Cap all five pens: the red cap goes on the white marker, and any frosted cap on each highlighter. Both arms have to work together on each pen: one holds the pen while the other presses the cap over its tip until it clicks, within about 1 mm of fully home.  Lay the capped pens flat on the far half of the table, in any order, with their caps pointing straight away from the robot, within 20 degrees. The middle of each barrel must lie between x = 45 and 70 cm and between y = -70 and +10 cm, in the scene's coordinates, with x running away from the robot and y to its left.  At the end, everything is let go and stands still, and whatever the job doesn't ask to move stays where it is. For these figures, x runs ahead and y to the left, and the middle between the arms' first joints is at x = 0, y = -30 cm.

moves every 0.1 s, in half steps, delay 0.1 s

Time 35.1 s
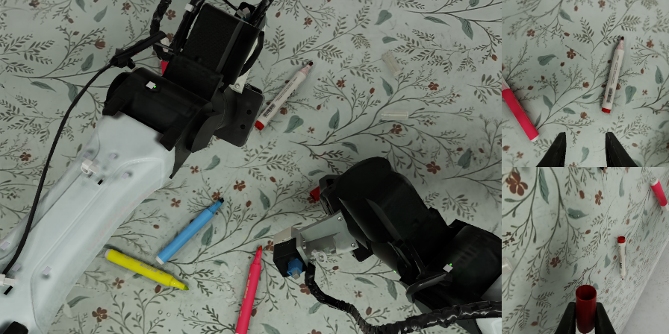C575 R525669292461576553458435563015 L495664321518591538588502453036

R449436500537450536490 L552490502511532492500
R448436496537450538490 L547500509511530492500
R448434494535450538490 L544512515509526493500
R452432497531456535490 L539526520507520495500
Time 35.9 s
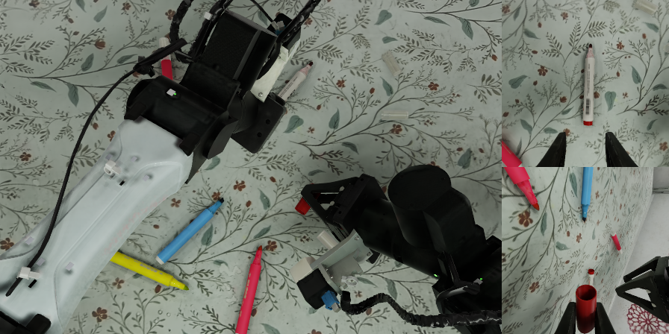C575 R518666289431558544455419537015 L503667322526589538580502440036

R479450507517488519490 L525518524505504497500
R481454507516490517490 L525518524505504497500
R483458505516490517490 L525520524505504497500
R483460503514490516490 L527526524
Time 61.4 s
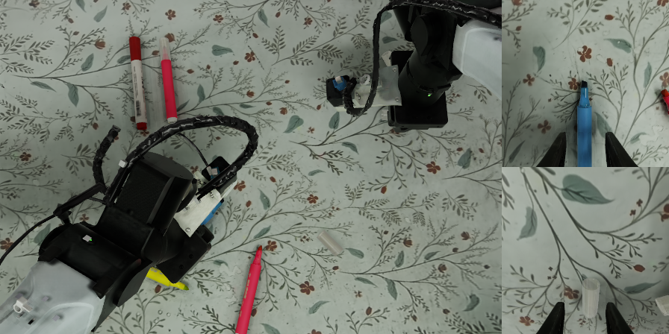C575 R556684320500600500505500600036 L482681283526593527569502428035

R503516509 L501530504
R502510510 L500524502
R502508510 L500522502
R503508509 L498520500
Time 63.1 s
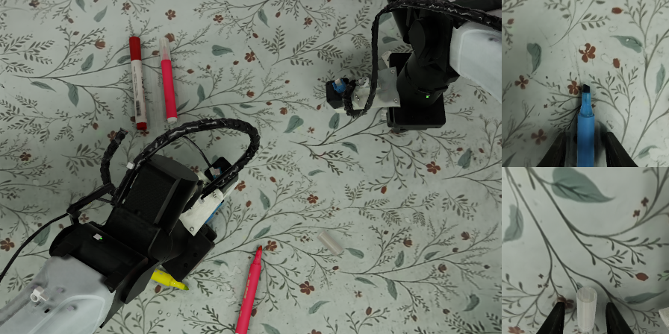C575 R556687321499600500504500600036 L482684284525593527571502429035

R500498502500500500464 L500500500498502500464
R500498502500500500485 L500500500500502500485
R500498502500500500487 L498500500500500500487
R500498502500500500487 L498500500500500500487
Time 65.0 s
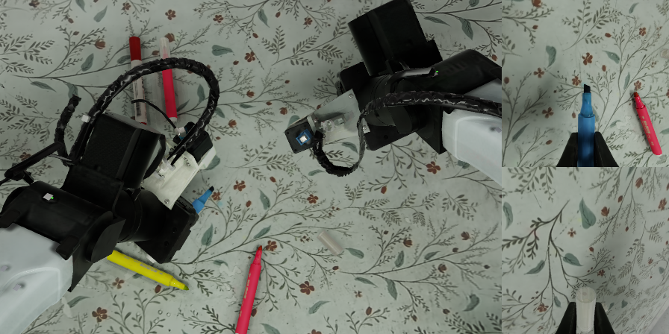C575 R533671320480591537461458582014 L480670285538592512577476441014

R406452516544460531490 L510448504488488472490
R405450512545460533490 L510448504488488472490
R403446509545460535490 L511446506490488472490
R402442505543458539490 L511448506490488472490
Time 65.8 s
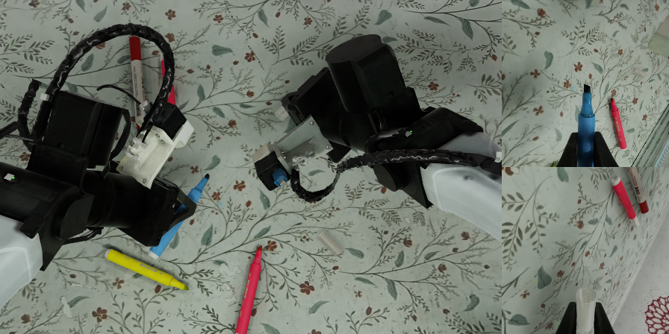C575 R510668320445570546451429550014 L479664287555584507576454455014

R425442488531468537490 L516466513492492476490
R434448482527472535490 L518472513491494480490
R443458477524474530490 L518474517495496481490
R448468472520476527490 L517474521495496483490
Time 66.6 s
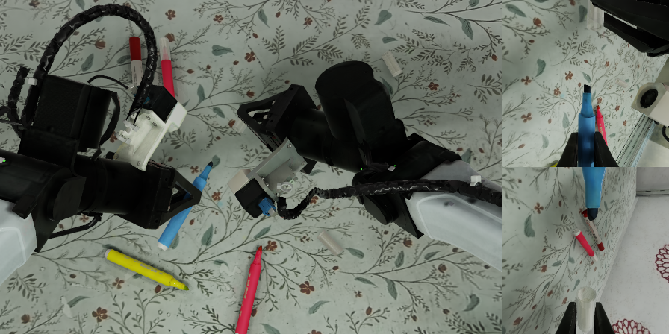C575 R497663314426553541457415531014 L481662289562578504574443463014

R480474485508496513490 L511478518502498488490
R483470489508500513490 L510478514502498488490
R481468489508500513490 L510478514504500490490
R480468483508500511490 L510478514504500490490
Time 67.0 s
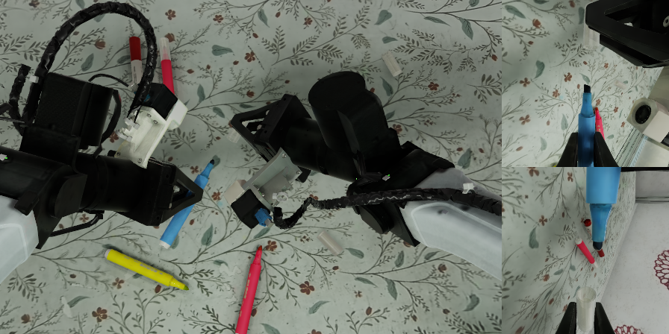C575 R496664312425553540457415530014 L481662290563578504573442464014

R484468487508500511490 L508478513504500490490
R489466494510502512490 L506480511503500492490
R492462499510502514490 L505488507
R492462499510502514490 L504494503
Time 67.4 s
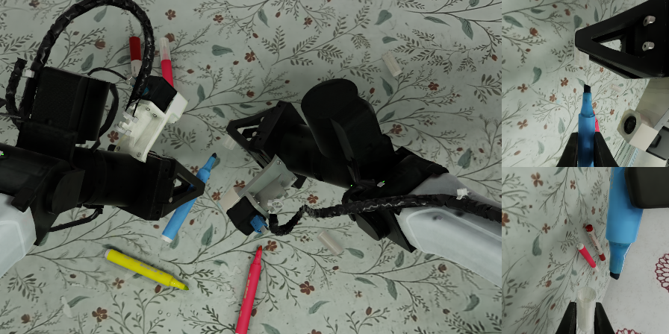C575 R495665310425553539456416530014 L482660291566575505571440463014

R490460500510502514490
R490460500510502514490
R490462500510500514490
R491470503508500511490
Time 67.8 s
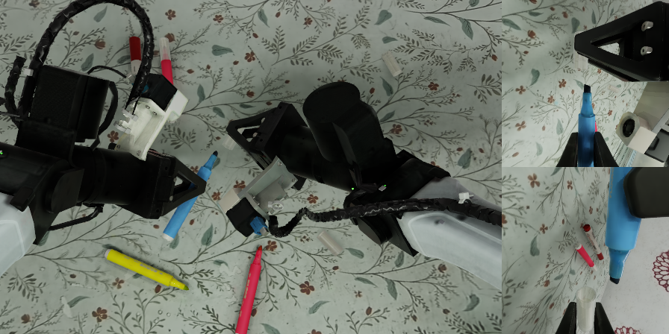C575 R494662310424550541459414529014 L483659291566575505571440463014

R493480503505500507490
R496492501
hold
hold
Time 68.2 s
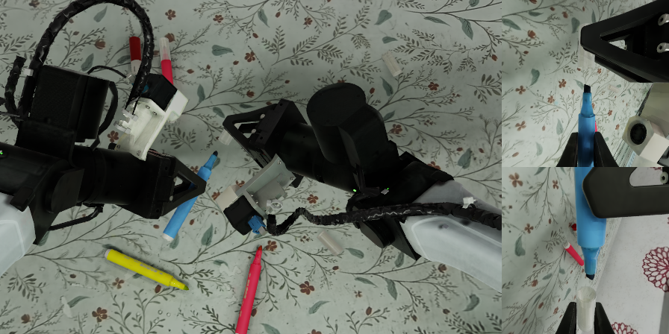C575 R493660310422547542461412527014 L483659291566575505571440463014

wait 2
R492502489500496500490
R483502479500492500490
R480502471496490501490
R483502467489488504490
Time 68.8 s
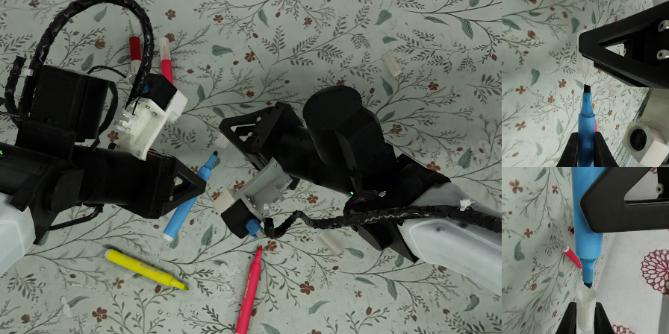C575 R492659308421546541461412526014 L482660291566575505571440464014

R485504463487488504490
R482504457487488506490
R473504439487482506490 L503490517509500497490
R467504428485478506490 L506482527517500497490
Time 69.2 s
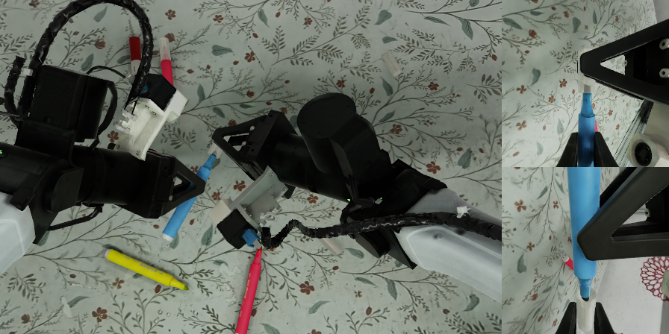C575 R489660304419546537462412527014 L482660291566575505571440464014

R472504435485480504490 L507482531519500497490
R467504426485474504490 L511472546529500494490
R463504415485470504490 L513464559535500493490
R463506411483468503490 L514458565540502492490
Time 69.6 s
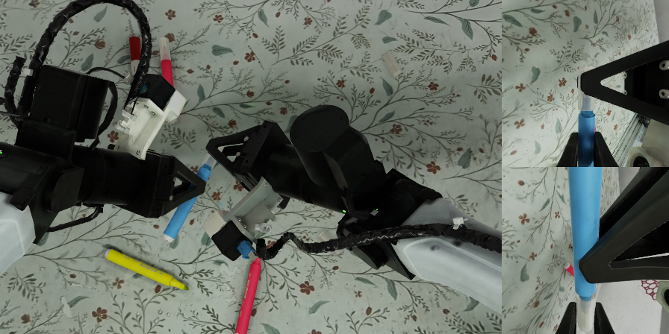C575 R488660302419546536461412527014 L482660291566575505571439466014

R465506416483468503490 L514456567542502492490
R463508411483466503490 L515452571546502493490
R462508405481462505490 L517448575548502491490
R459508401481460505490 L518446582550502492490
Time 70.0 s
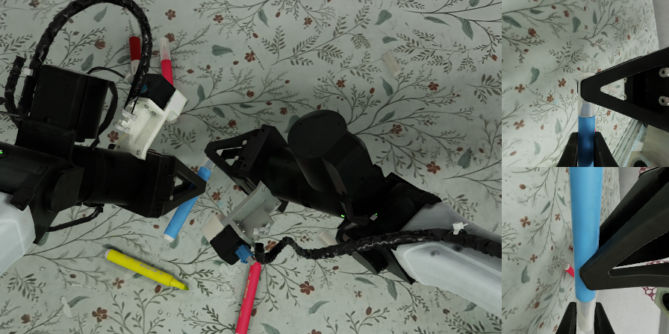C575 R488659301419546537461412527014 L483660291566575505571439466014

R458510394479458505490 L519442586554502490490
R454510390479456505490 L518438590556500490490
R453510383479454505490 L520434594558500489490
R453510383479452505490 L520434594558500489490
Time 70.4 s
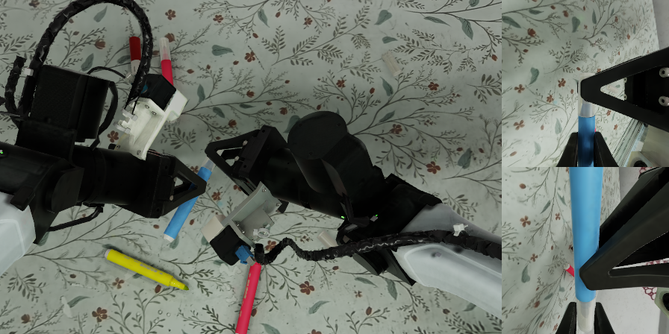C575 R488659301420547537461412527014 L483659291566575505571439465014

R453510383479452505490 L520434594558500489490
R453510385477452505490 L520434594558500489490
R453510383477452505490 L520434594558500489490
R453510383477452505490 L520434594556500489490
R453510383477452505490 L520434594556500489490
R453512383477452505490 L520434594558500489490
R453510383477452505490 L520434594556500489490
R453512383477452505490 L520434594558500489490
R465508414483464503490 L515450573544500493490
R477506442490478502490 L510466550531500497490
R476506444490478502490 L509468548531500497490
R488504472494490501490 L504484525516500498490
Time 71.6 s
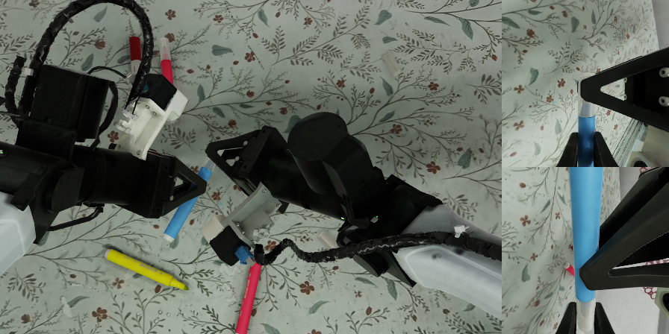C575 R488659301420547538461412526014 L483659291567574505571439464014

R498502500500502498490 L498500502504500503490
R500502502 L498502500502500502490
R500502500500502498523
R500500500500502500523
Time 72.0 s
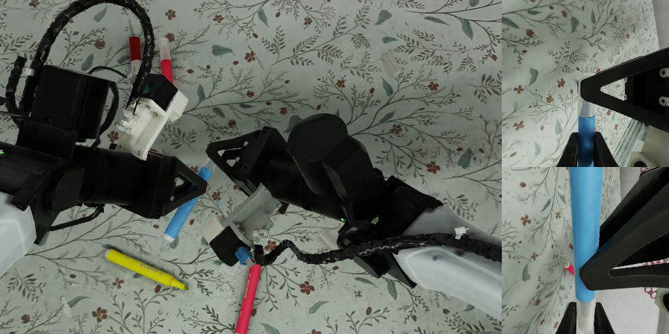C575 R488659301420547538461412526018 L483659291566575505571439464014

R511494496500502500518
R524488492
R532486489499506496500 L488504512503496507490
R536488487495510493500 L478506523504492511490
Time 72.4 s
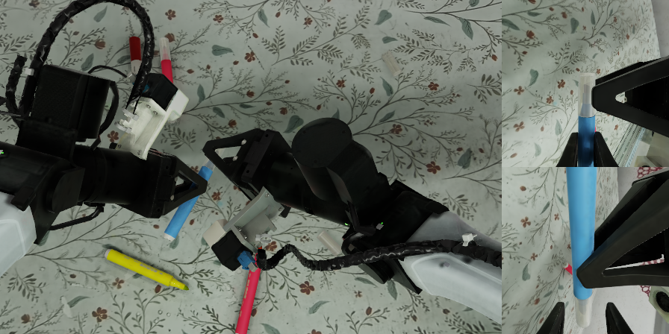C575 R490656299419545539463411525036 L483659292566575505571440464014

R540500488492518489500 L463510545509482518490
R549512487486524484500 L447516565510474524490
R542520488487522482500 L448518561508474524490
R538524488485524481500 L445520566508472528490
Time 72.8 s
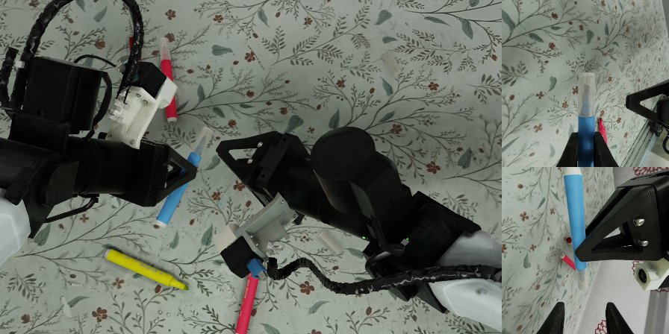C575 R494651297423546545463412528036 L477660298559580514579448467014

R538528490485526479500 L443522570510470530490
R536528491487524482500 L448520563508474526490
R537526494487526482500 L441522566508472528490
R537524494487528482500 L437524569508468530490
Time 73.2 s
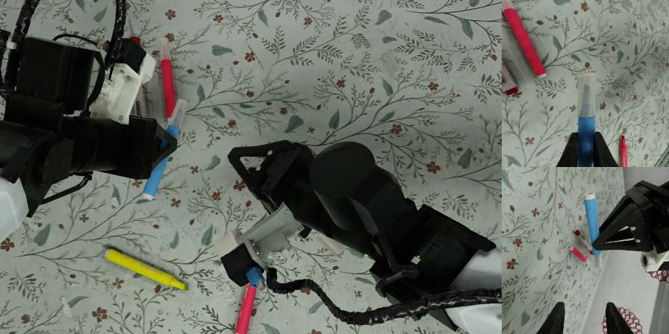C575 R498652295430552550462415536036 L470663307546585524588459475014

R533522495486524484500 L444520562506472527490
R531518495486526484500 L441524566506470529490
R531514499486528484500 L437528567505468531490
R527508498490524486500 L440526560504470529490
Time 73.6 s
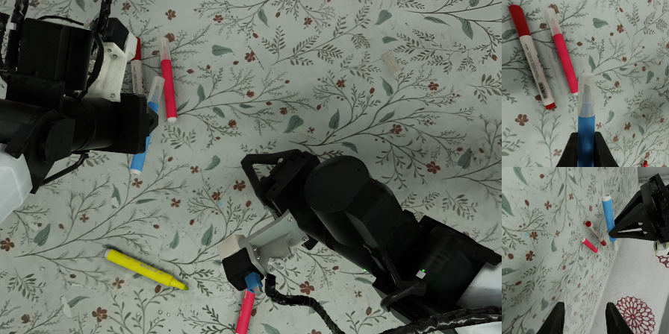C575 R502654293439559553461420545036 L463665317531589532595472485014

R524500502492526489500 L436532559501470531490
R524496502492526489500 L434536563501468531490
R520496503491524491500 L437534557500470528490
R520496503491524491500 L438546547498470528490
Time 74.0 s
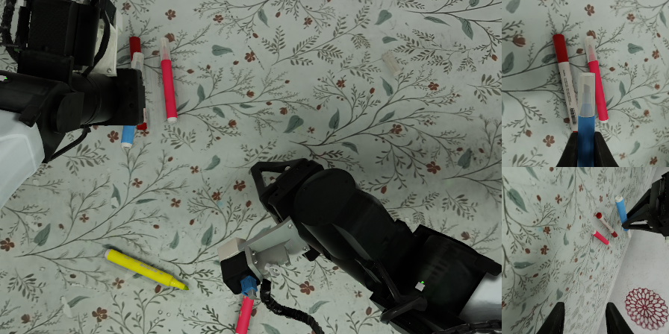C575 R505655291447564556462423552036 L456670327516592537599484496014

R520498503491522491500 L442548537496472528490
R518498503491520491500 L446548532496476526490
R516496502493518491500 L451542527495478521490
R516498504495516491500 L457534518495482517490
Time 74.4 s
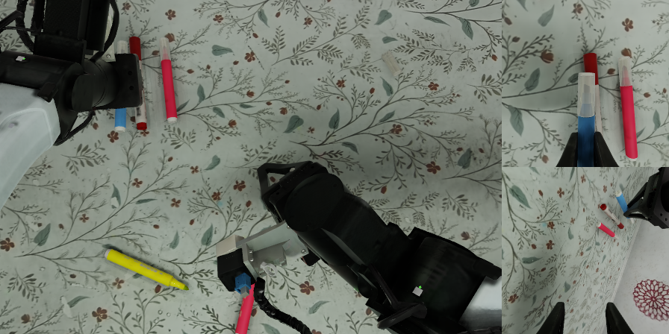C575 R507655291453567558465426558036 L451677333503593537600494505014

R514498502495516491500 L464528511498484514490
R514498502495514491500 L469526503496488512490
R512498504495514493500 L475526502496490510490
R512498504495514493500 L477528503499490508490
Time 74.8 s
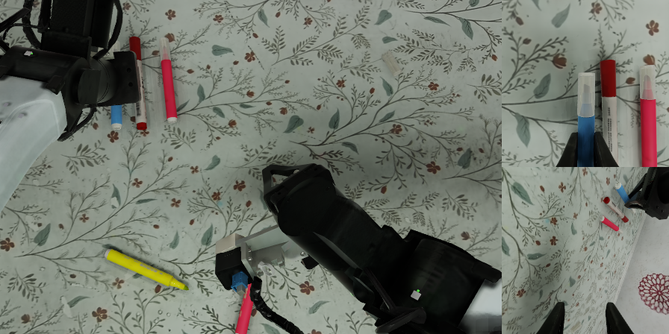C575 R508655290457569559467428561036 L449680335499593536600498509014

R512500504495512493500 L479526505499490508490
R510500504495512491500 L479524507501492508490
R510500504495512491500 L479526505499492508490
R508500503497510491500 L481520505499492506490
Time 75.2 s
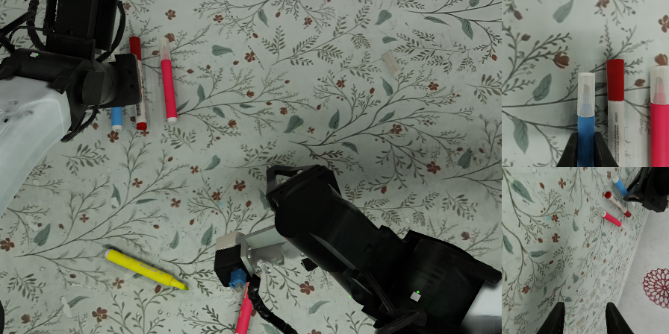C575 R509654289460570559470429564036 L448683335497593536600500510014

R507504505497506491500 L481514503499492506490
R507506505497504491500 L483508503501492504490
R505506507497504491500 L483504505501494504490
R505504507499504492500 L483504503501494504490
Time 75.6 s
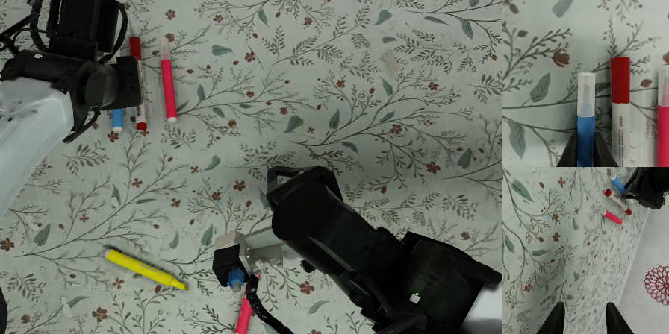C575 R510654289462571559470430564036 L448684335497594535599500510014

R505504507499504494500 L482504501501494506490
R506506503 L486506502501494504490
R504506501 L490506500
L494506497
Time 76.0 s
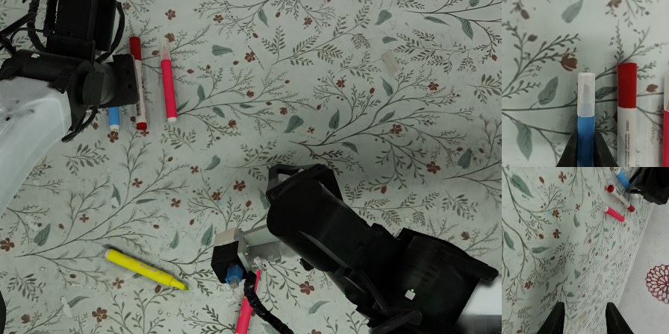C575 R510655290465572560469431565036 L446683336494593536599501513014

L499508496
L499508496
L499508494
L499506494
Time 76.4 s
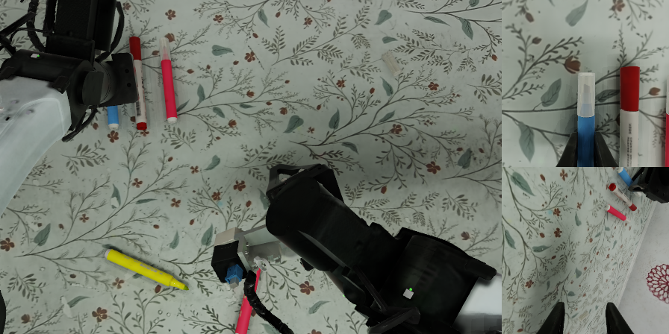C575 R510655290465572560469431565036 L445684336494593537599502513014

L501504496
hold
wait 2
R502500500498504500500 L500498498498500500523
R504500499496508499500 L500496498498500500523
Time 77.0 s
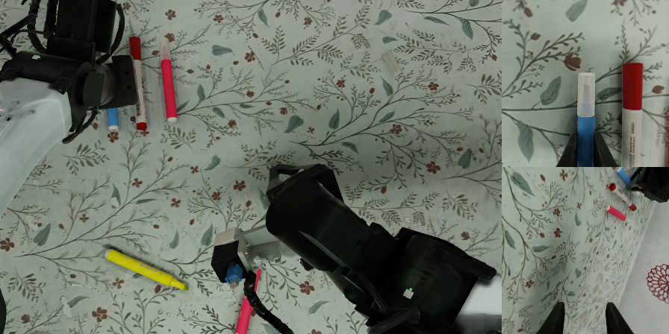C575 R510655290465572560469431566036 L445684336493593536599502513017

R509504495490518496500 L500490498498500500519
R516508490487524492500 L500482498
R521512485485528492500 L501462496500508500500
R527514484483530489500 L503442494500514500500
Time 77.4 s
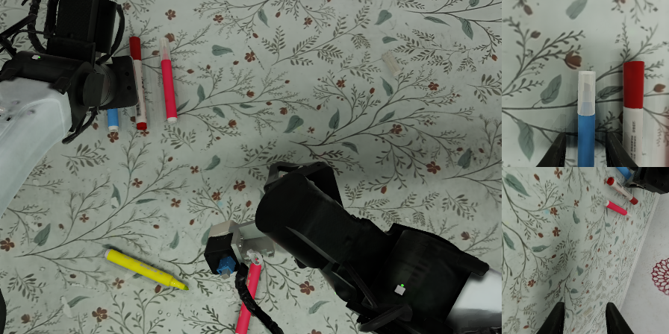C575 R510654290471575560475434571036 L445685335493594535599502513036

R531516483481532489500 L505420481502530500500
R531516483481534489500 L511400471504544499500
R531518481479534491500 L514392460507554497500
R534520479479534491500 L518398450507560495500
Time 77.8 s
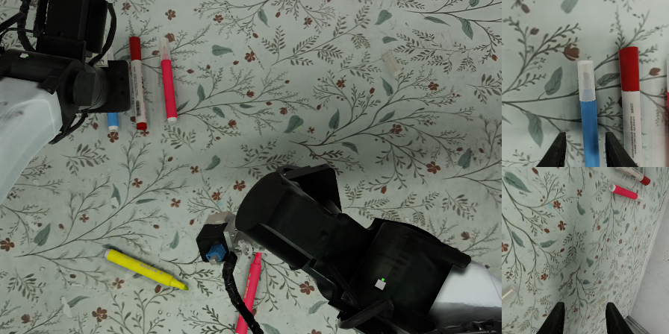C575 R513655288482580557486440579036 L445678332497594534600503499036

R534520479479532491500 L521420443505562497500
R534518479479532491500 L522440437501564496500
R534516477479532491500 L522450435501564496500
R534516477479532491500 L522450435503564496500
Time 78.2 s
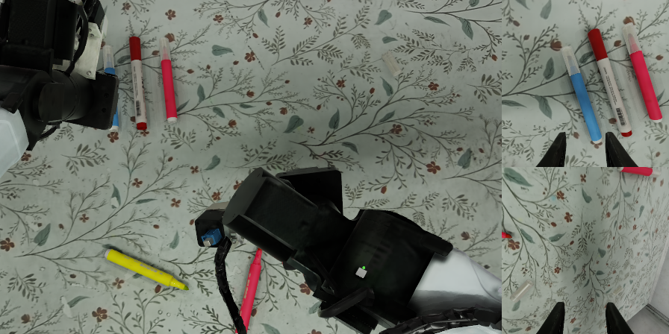C575 R515656286492585552498447585036 L447672324507594533596503473036

R534518477479532493500 L523448433505564497500
R534520475477532492500 L525448433505564495500
R534520475477534494500 L525450433505564495500
R533520473474534496500 L525456431505564495500
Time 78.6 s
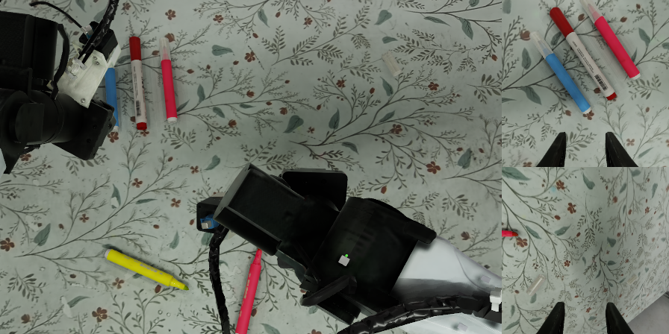C575 R518657284500589547511454588036 L449669315515594529585502448036

R534520475474534496500 L524460427503566494500
R534520475474534498500 L526462425503566492500
R535520473474532498500 L524462425503566492500
R533518471474532498500 L524464423503564492500
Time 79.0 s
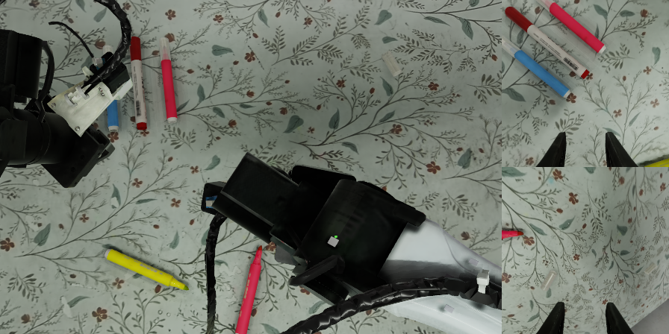C575 R520658282505592538527462588036 L451667306523595523568502426036

R531518470474532498500 L524464421503564492500
R531518472474532500500 L526466421503564492500
R531520472474532500500 L524468421502564490500
R531520470473532502500 L525470419502564490500
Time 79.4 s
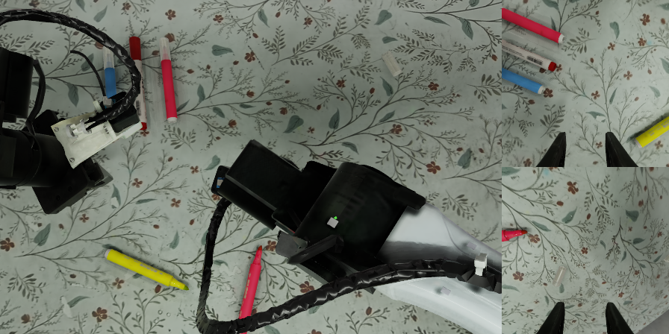C575 R523659281507595530542470586036 L453665296528595516545502411036

R527520470473532502500 L525472419500564490500
R527520470475532502500 L525472417500564490500
R527520470475532502500 L525474419500564490500
R527520470475530504500 L527476417500564490500
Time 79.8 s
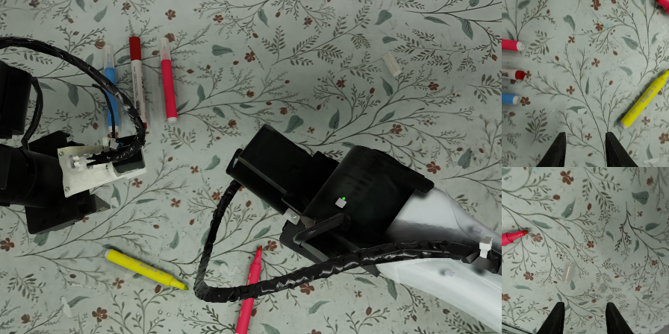C575 R525661279507597521556478580036 L455665287532595507518502402036

R527524468473530504500 L529478417498564490500
R530526466473530504500 L529480419498564490500
R530530464473530504500 L531486420498564490500
R532534461473532504500 L531490420496564489500
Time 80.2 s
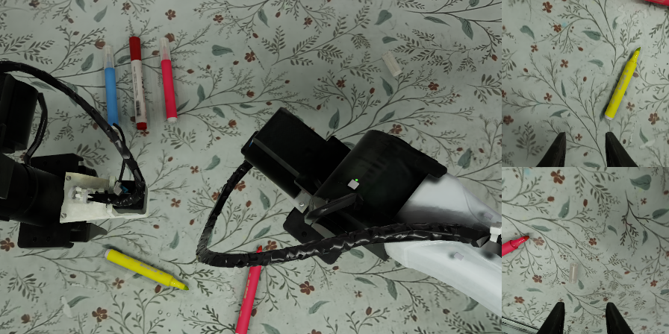C575 R526662278504599514569487571036 L457666279532595499490502400036

R528536464475528504500 L531494430496558489500
R524534465477526507500 L530496440496552489500
R517536470483516505500 L528504450493536491500
R514536474486510502500 L527512456491522491500
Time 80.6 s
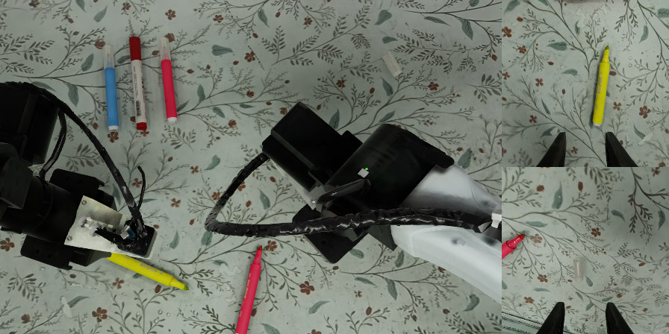C575 R528666276503600506578494562036 L460667273532595492467504406036

R512534476490504500500 L524514461491514493500
R512530478490502498500 L523514469491508493500
R514532478490500498500 L522510475493506493500
R514532476490500496500 L522512477493504493500
